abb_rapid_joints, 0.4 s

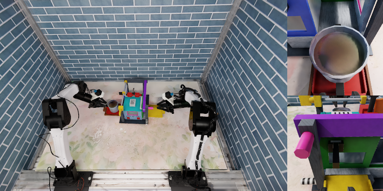R joints -4 119 85 -62 -75 -97, 384 -173 141, 5 96 -26, 100 -5 0, 24. L joints 4 133 109 -76 55 102, 429 196 104, -4 -83 -56, -100 5 -1, 29. Camera -120 -86 875, 63 1 -78, 0 -100 -2
T_ROB_R: MoveAbsJ [-3.8,119.2,84.6,-61.6,-74.7,-96.9], vmax, fine, tool0;
T_ROB_R: g_MoveTo 23.9;
T_ROB_L: MoveAbsJ [3.7,132.9,109.4,-75.8,55.4,101.8], vmax, fine, tool0;
T_ROB_L: g_MoveTo 29.4;

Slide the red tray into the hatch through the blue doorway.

T_ROB_R: g_MoveTo 23.7;
T_ROB_L: MoveAbsJ [3.6,134.2,106.9,-73.9,59.3,102.8], vmax, fine, tool0;
T_ROB_L: g_MoveTo 29.3;
